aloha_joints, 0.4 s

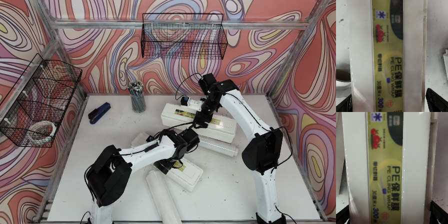R joints 23 129 132 -78 -10 -46, 437 -84 163, 16 27 -95, 94 -34 7, 88. L joints -51 109 82 -60 -24 -106, 285 65 80, 34 21 -92, 80 -57 16, 93. Camera -114 56 880, 64 0 -77, 0 -100 0
[-0.884, 1.904, 1.438, -1.046, -0.410, -1.843, 0.99, 0.405, 2.250, 2.306, -1.366, -0.182, -0.808, 0.94]

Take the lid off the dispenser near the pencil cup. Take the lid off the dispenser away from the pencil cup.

[-0.857, 2.037, 1.604, -1.216, -0.358, -1.804, 1.00, 0.405, 2.250, 2.306, -1.366, -0.182, -0.808, 0.81]
